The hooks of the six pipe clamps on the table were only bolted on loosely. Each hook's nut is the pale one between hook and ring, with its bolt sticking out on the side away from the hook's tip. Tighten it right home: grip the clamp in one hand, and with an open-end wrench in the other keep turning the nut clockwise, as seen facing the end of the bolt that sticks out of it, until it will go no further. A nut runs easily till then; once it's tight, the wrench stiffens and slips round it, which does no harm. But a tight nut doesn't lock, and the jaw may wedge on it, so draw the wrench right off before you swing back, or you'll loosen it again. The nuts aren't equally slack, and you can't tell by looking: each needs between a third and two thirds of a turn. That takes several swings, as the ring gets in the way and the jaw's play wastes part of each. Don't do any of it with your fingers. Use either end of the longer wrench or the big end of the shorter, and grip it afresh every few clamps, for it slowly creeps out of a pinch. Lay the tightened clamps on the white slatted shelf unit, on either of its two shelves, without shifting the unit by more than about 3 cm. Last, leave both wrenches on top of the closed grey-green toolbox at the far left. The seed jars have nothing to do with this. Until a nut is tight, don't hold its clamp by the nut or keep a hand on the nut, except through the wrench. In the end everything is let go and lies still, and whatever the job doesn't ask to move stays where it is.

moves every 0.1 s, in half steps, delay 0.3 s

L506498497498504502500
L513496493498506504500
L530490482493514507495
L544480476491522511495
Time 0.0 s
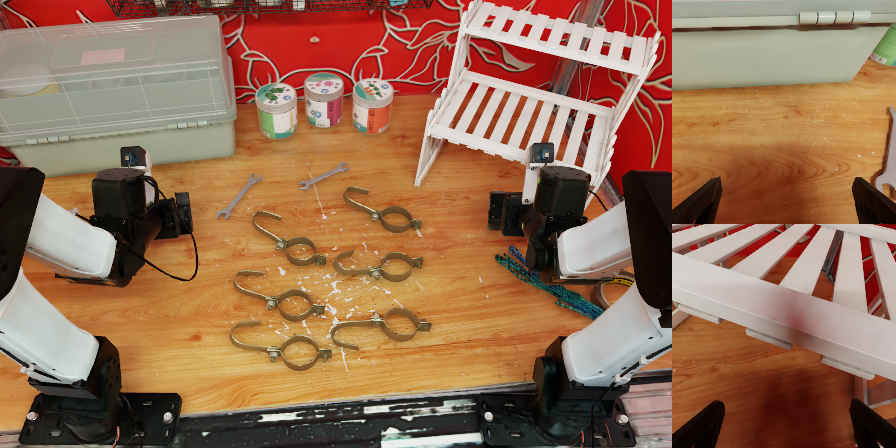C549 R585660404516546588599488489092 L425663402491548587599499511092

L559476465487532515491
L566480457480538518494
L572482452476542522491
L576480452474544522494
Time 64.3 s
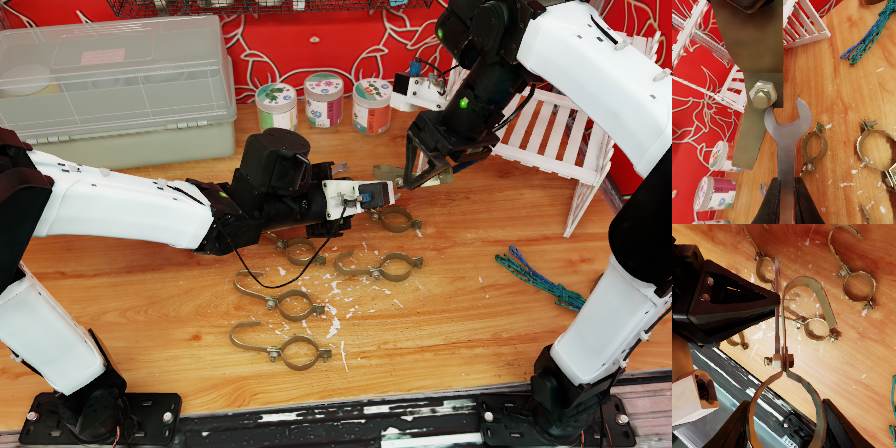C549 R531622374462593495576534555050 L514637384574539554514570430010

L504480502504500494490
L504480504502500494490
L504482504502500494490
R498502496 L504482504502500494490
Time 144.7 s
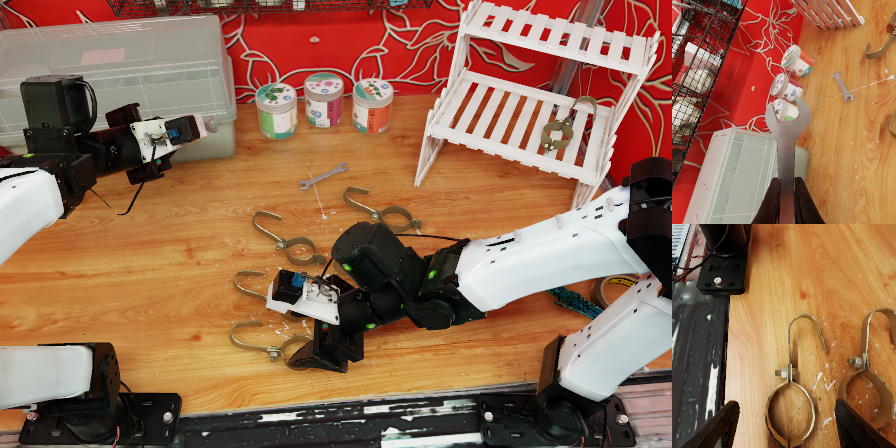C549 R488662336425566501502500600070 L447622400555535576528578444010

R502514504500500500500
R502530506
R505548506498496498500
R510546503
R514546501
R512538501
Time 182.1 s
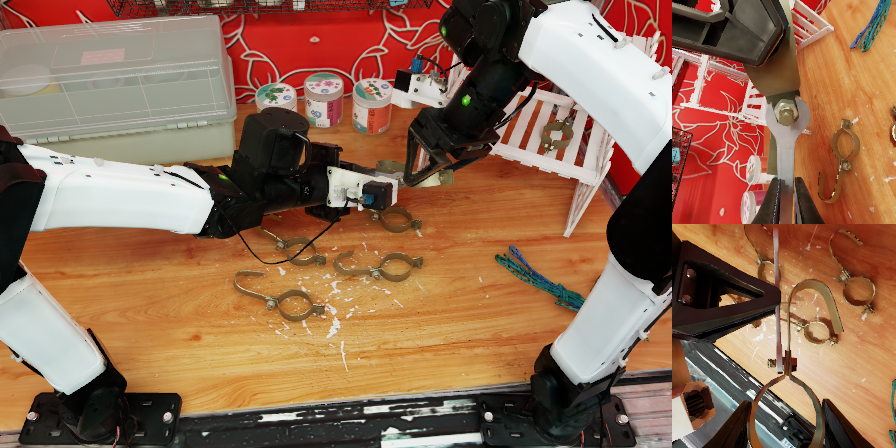C549 R531622375460592496575535556050 L515630387576535555498585448010

R502500494 L506496495508510505491
R500500494 L507496493506510502491
R500500496 L507496493506510502491
L507498493504508502491
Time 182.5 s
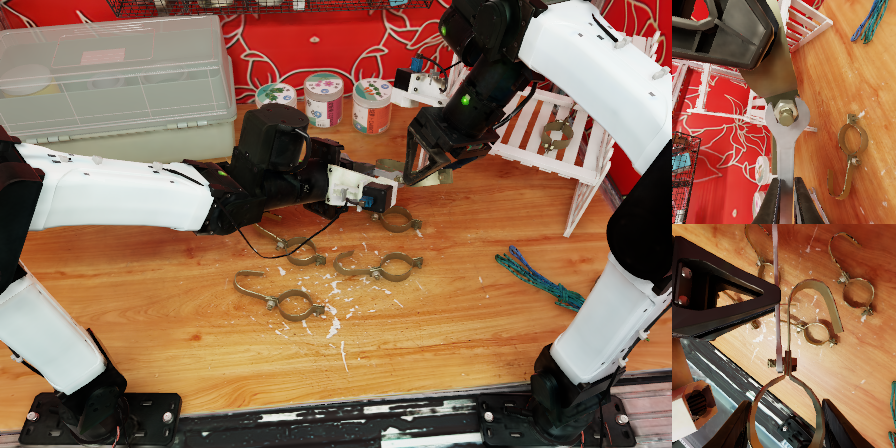C549 R531622375460592496575535556050 L515629388576535555494588453010

L504498494502506500491
L504498494
L502500496
hold
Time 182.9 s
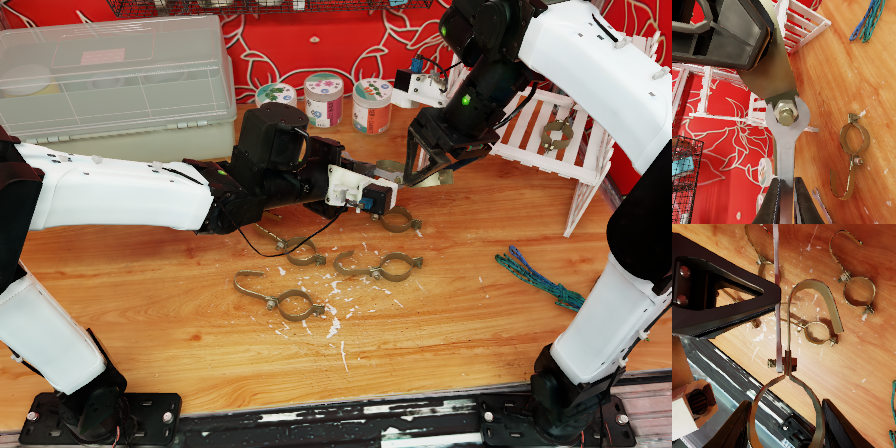C549 R531622375460592495575535556050 L516629388576535554492589455010

hold
R500498504
R500498504
R500500504 L500502498492498495491
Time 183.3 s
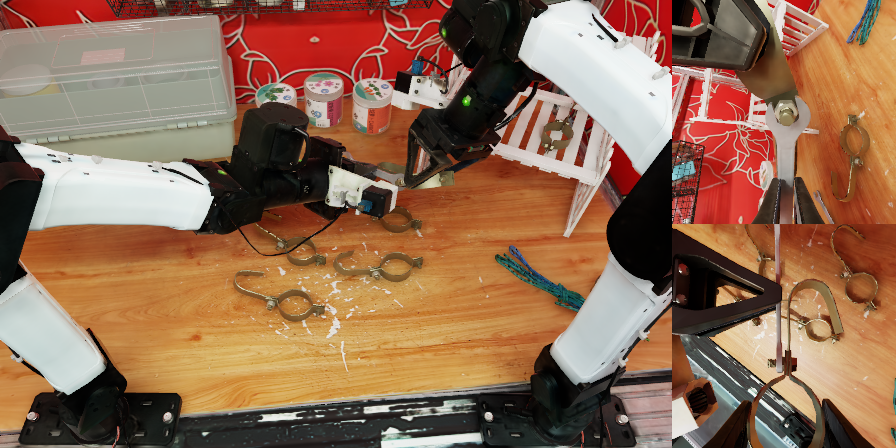C549 R531622374461592494575536555050 L516629387577535553490589456010

R500498504 L498506498489496491491
R500500504 L496512498481492486490
R500500504 L494518498475490482490
R500500504 L490520501479490484491
R500500504 L485522507485492487490
L481522510497486486490
L479524510505480482490
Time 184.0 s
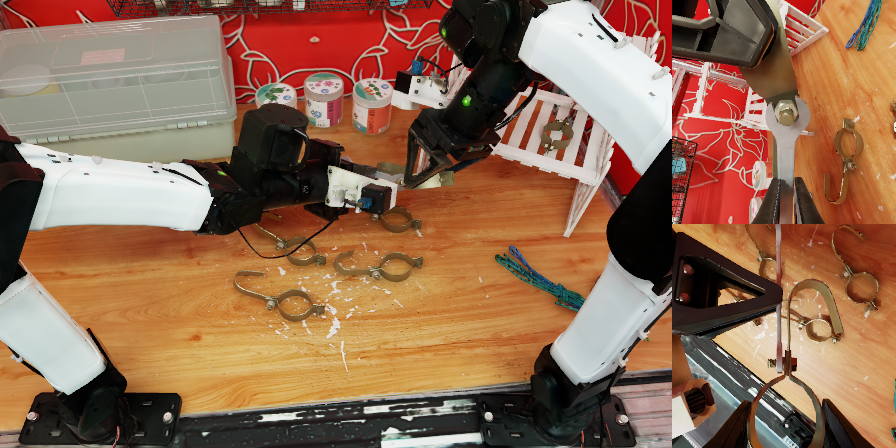C549 R531622374460592494575536555050 L516629387578535552494586450010

R504502500 L477528510511476483490
R506502498 L477530516498486498490
R508502497498504494490 L478532522485500513490
R510504497498504494490 L486534519474514524490
